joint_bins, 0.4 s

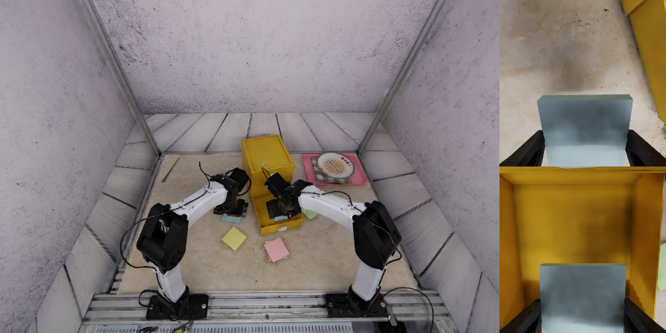R joints 40 105 79 -49 10 27, 325 -73 92, 30 3 -95, 19 -98 4, 74. L joints -32 103 77 -57 -3 -19, 314 128 93, 16 -3 -99, -20 -98 0, 73. Camera -124 61 884, 66 -1 -75, -1 -100 0

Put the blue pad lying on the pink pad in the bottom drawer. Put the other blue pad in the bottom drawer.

128 129 130 126 127 128 147 128 128 128 128 128 128 147
